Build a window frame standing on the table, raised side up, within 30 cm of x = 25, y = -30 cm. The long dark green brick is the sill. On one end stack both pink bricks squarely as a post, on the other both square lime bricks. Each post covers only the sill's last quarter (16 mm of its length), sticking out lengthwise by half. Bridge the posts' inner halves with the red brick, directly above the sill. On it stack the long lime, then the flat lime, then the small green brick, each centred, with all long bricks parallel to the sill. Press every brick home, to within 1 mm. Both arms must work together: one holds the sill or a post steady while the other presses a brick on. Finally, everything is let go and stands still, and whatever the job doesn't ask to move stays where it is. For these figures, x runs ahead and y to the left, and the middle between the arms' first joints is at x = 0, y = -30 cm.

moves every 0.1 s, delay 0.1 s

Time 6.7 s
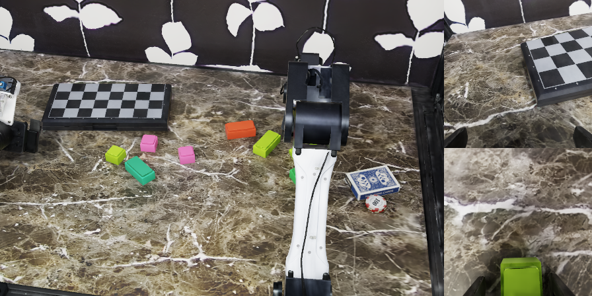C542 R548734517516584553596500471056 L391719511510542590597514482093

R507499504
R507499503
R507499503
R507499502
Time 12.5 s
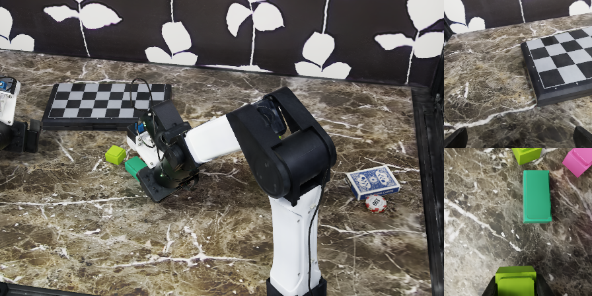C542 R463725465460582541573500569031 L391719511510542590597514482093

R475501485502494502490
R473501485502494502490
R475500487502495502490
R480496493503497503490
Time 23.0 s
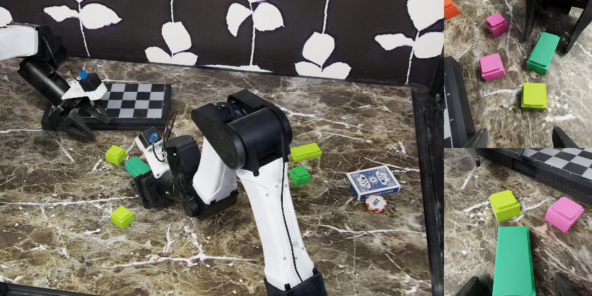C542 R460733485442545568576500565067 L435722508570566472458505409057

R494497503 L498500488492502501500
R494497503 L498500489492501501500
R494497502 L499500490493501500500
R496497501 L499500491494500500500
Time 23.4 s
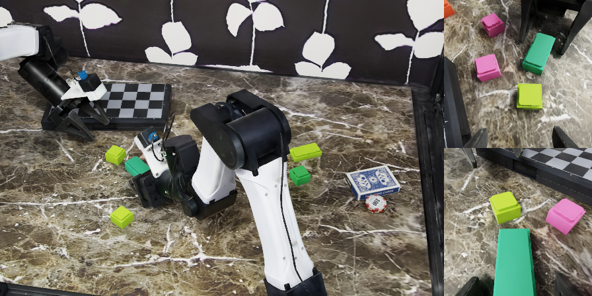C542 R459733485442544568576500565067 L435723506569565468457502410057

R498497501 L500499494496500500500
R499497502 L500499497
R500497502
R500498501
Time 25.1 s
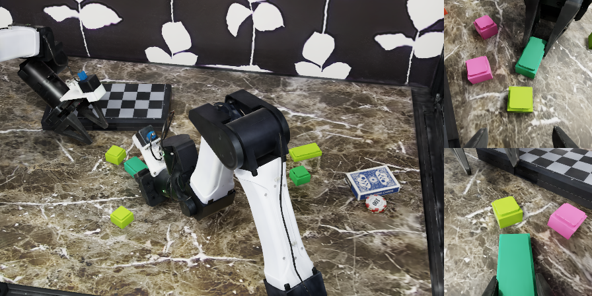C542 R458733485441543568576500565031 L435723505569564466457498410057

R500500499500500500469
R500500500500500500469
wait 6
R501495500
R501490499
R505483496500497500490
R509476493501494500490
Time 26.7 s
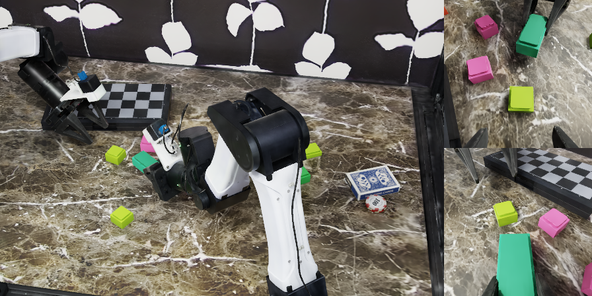C542 R467727482435543563569500572031 L435723505569564466457499410059

R511494473502476500490 L513512491
R507494473503476500490 L514514488
R506495475502478501490 L513516488498502500500
R508497475502479501490 L512515489
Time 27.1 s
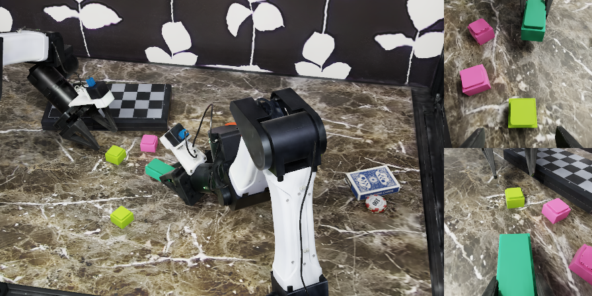C542 R472727477424542550555498584031 L440726502567564464453500412062

R507499480501484501490 L510513493
R502500482501487501490 L508513493
R499501484500490501490 L506513494
R500502487500492501490 L505512494
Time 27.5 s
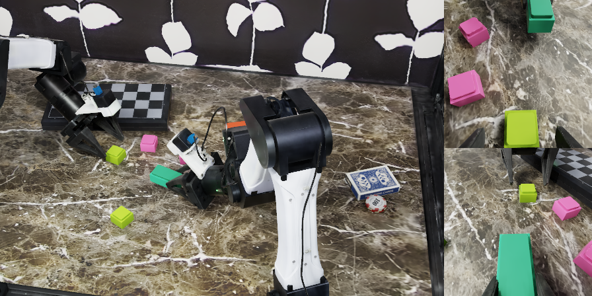C542 R474727474419541543546497589031 L443729501567564464452501412062

R502503489499493501490 L505512494
R501506491499494500490 L504512494
R501508491498495500490 L504512494
R500509491498496500490 L502510495
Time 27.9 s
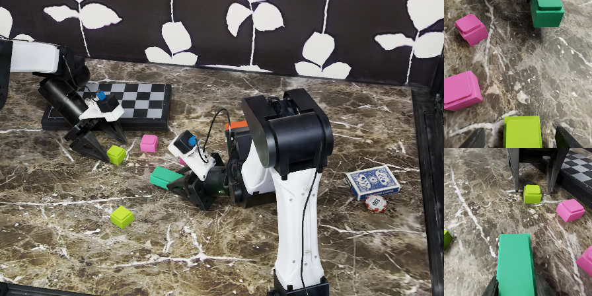C542 R475727473418540542544496590031 L444732500567564464452501412062

R500507492497497501490 L501508495
R500505493498497501490 L500506495
R500503494498497501490 L500504495
R500503494499497501490 L500504494
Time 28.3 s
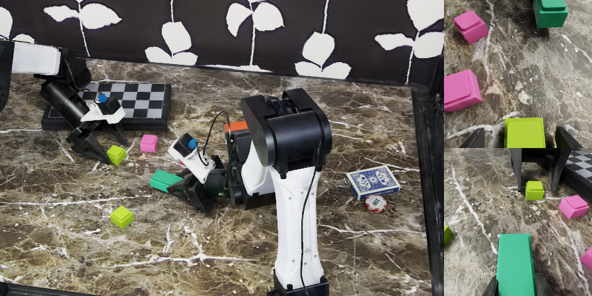C542 R475728473418540541543496590031 L444733500568564464453501412062

R500503493498497501490 L500503495
R500503494498497501490 L500502497
R500502496
R500502497
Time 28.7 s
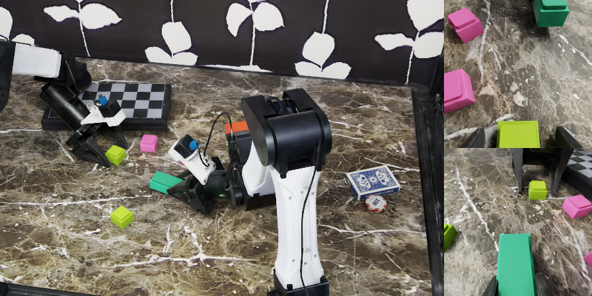C542 R475729472417540539541498591031 L444734499567564463453499412062

R500502498
hold
hold
hold
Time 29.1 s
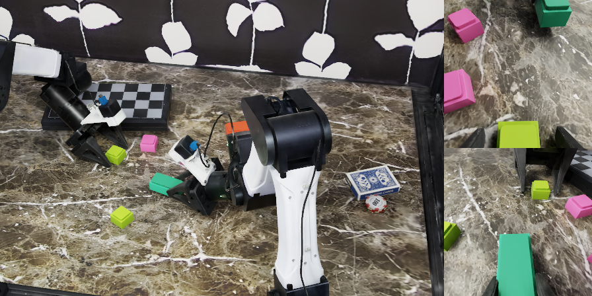C542 R475729471416540538541498591031 L444734499567564463453499412062

hold
hold
hold
R500503500499500499490 L500500500500500500460
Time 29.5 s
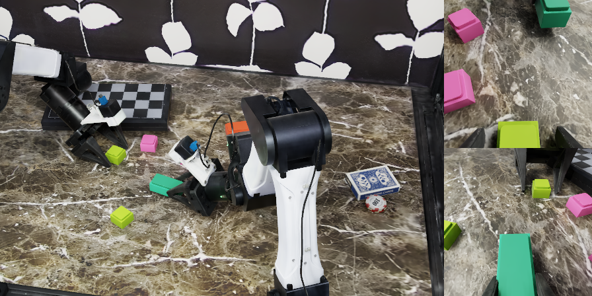C542 R475729471416540538541499591031 L444734499567564463453499412062

R501508499 L500500500500500501460
R501510499497500499490 L500500500500500501460
R501510499 L500500500500500500470
R500505500499501499490 L500500500500500500471
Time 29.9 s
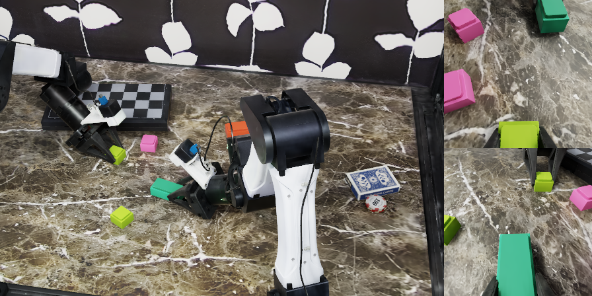C542 R475732470417542536541501591031 L444734499567564463453499412030

R499503500 L500500500501500500471
R500503500499501499490
R501505499
R501505499 L499494500
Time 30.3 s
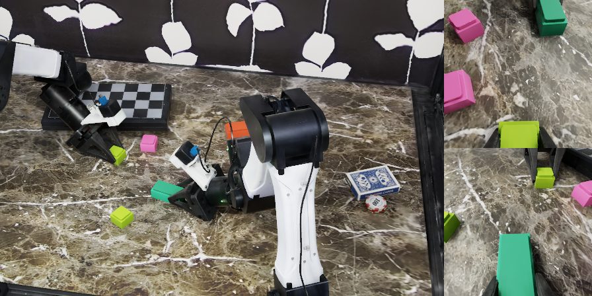C542 R475733470417543536541502591031 L445734499568563463453499412030

R500505499 L499487500
R500505498 L501473497
R500505498 L504459494501499501490
R501505498 L504459495
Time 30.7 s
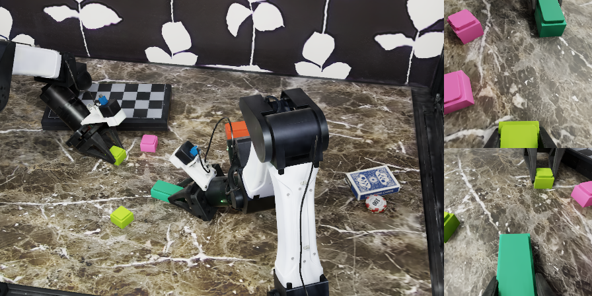C542 R475733470417542536541501591031 L445732498568563462453497412030

R501505498 L512459487503498500490
R501505499 L518466478503497499490
R501505499 L521473472503497499490
R502505499 L527477474504496498490
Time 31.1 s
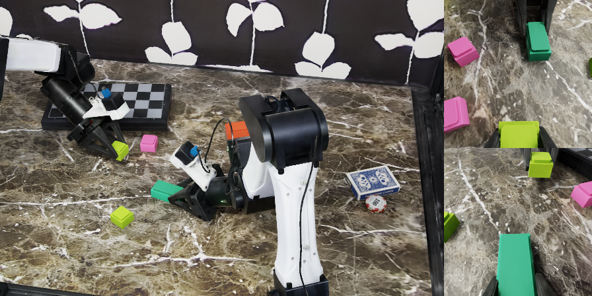C542 R475733470417542536541501591031 L449725489567564462454495412030

R502505499497501499490 L530480479506495497490
R502505499497501499490 L530482481506495497490
R501505499497501499490 L524483490506495496490
R501504498 L522487497507495496490
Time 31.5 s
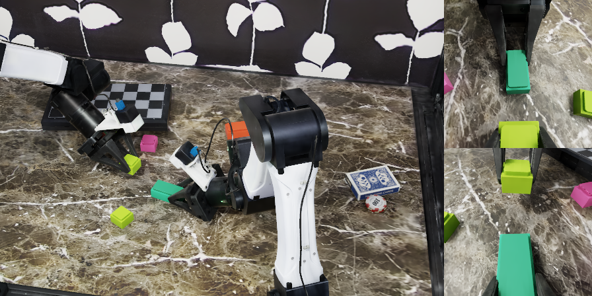C542 R475733470417542536541501591031 L457723478567565463455495411030

R501504499 L520491500506495496490
R501503499 L519493500506496497490
R501503499 L518491501506497497490
R501503499 L515488503507498497490
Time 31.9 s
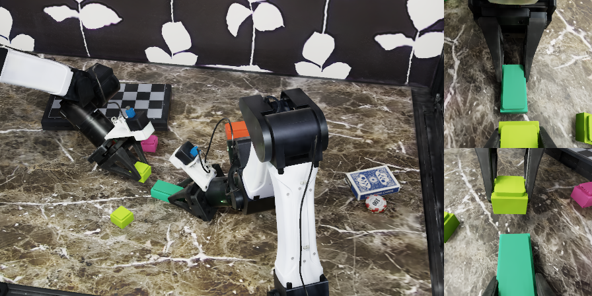C542 R475733470417542537541501591031 L462725475568564464457495410030

R501503499 L511489506507498497490
R501503499 L508491508507498497490
R501503499 L507494508507498497490
R501503499 L507495507507498498490
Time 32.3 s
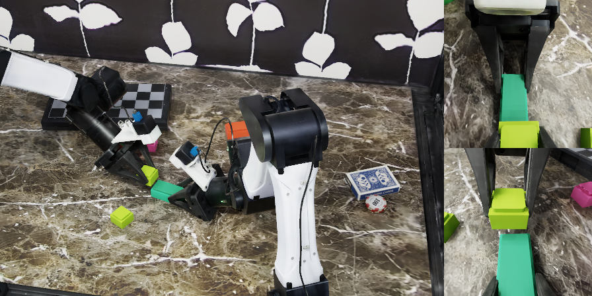C542 R475733470417542537541501591031 L464725474569564465458496409030

R501503499 L508496507507499498490
R501503499 L507495507506499498490
R501503499 L505496508506499498490
R501503499 L503496508505499498490
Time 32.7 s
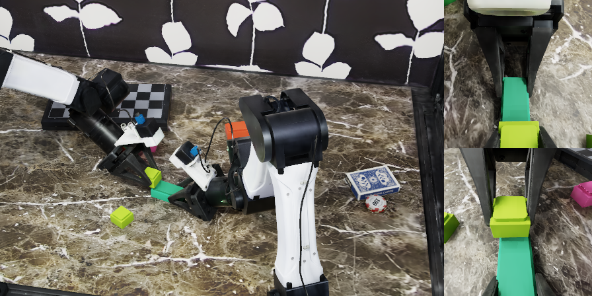C542 R475733470417542536541501591031 L466726474570563466458498409031

R501503499 L502496507505499499490
R501503499 L502495507505499499490
R501503499 L502495507505499499490
R501503499 L501495507505500499490
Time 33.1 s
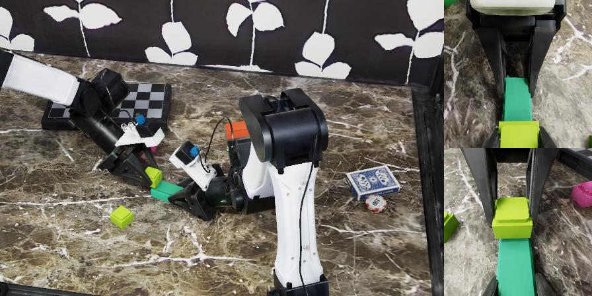C542 R475733470417542536541501591031 L466726474570563467459498409031

R501503499 L501495506505500499490
R501503499 L501495506504500499490
R501503499 L501495505503500499490
R501503499 L501495504
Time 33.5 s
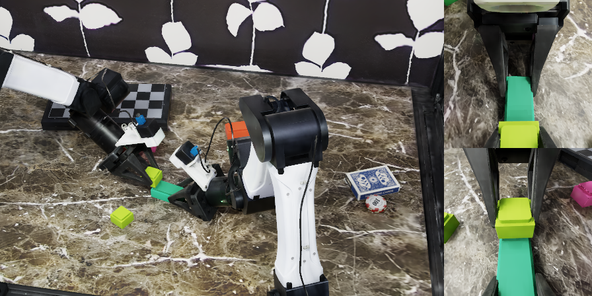C542 R475733470417542536541501591031 L466727475570564468459499409031

R501503499 L502494503
R502503499 L502494503
R502503499 L502494503
R501503499 L502495502
R501503499 L502496502
